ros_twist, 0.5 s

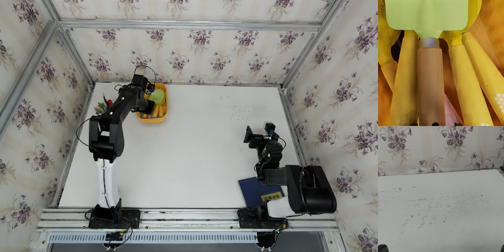R 370 -316 129, 98 -5 -19, -6 -100 -5, 89. L 511 215 71, 31 -11 -94, -35 -94 -1, 26. Camera -94 24 940, 51 -2 -86, 0 -100 2

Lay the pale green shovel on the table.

right_twist: {linear: {x: 0.000, y: 0.000, z: 0.000}, angular: {x: 0.00, y: 0.00, z: 0.00}}
right_gripper: {position: 0.089}
left_twist: {linear: {x: -0.002, y: -0.011, z: -0.005}, angular: {x: 0.00, y: 0.00, z: 0.02}}
left_gripper: {position: 0.034}
